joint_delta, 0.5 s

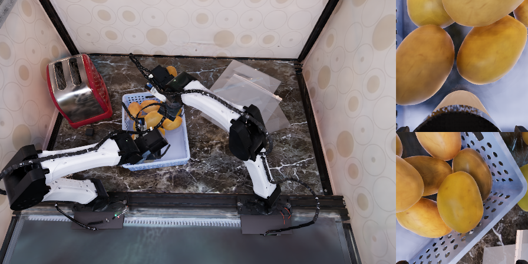R joints 50 121 113 -61 15 -15, 348 43 156, 40 10 -91, 82 -49 30, 80. L joints -58 72 41 -44 -27 -59, 189 148 90, 49 6 -87, 10 -100 -1, 81. Camera -180 -44 940, 46 -1 -89, 1 -100 2

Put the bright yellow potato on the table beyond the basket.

R400524478558272332493 L485481541430499489501
